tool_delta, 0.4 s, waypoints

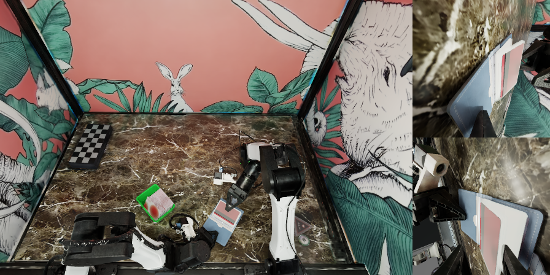R 97 839 353, -50 61 -61, 32 79 52, 44. L 39 865 261, 61 52 60, 36 -85 37, 0. Camera 881, 1 77 63, 100 -1 0

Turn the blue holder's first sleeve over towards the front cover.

R506475502501502501499 L501497500503500502500
